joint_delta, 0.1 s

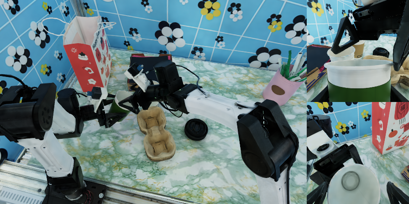R joints 49 123 93 -1 -35 -6, 314 203 165, 4 91 -41, 97 -13 -19, 94. L joints 20 96 17 60 78 19, 296 233 116, 51 -86 -7, -86 -51 0, 79. Camera -107 7 728, 59 14 -80, 23 -97 -1

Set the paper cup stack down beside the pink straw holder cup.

R471525589386399485501 L500500500500500500498
